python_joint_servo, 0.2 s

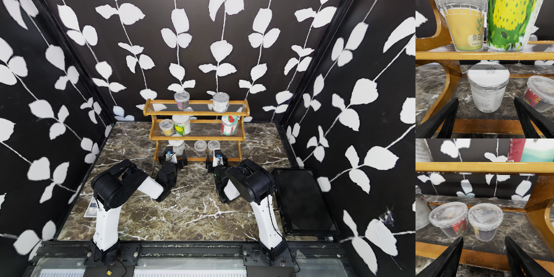R joints 35 127 40 79 24 4, 437 -103 61, 98 14 -12, 14 -99 -1, 70. L joints -37 122 42 72 -37 -4, 437 109 89, 99 2 -11, 2 -100 1, 93. Camera -54 -59 797, 64 -1 -77, 0 -100 1
right.servo_j([0.609, 2.215, 0.696, 1.376, 0.411, 0.066])
right.gripper.move(0.070)
left.servo_j([-0.643, 2.123, 0.741, 1.261, -0.654, -0.070])
left.gripper.move(0.093)

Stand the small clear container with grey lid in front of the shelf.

right.servo_j([0.574, 2.242, 0.782, 1.289, 0.376, 0.058])
right.gripper.move(0.071)
left.servo_j([-0.599, 2.187, 0.837, 1.192, -0.577, -0.058])
left.gripper.move(0.094)
